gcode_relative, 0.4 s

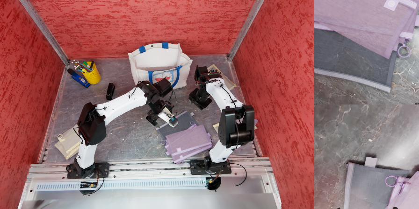R 304 -256 114, 1 9 -100, -73 -68 -7, 47. L 219 -82 136, -20 -35 -92, -68 72 -12, 91. Camera -115 -40 934, 47 -1 -88, -3 -100 -1

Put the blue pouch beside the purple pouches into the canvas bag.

T1 G91 G1 X8.1 Y-2.7 Z-0.5 A0.3 B1.5 C-3.7 S46.2
T2 G91 G1 X2.8 Y-7.8 Z0.8 A-0.7 B-0.8 C-3.8 S91.6
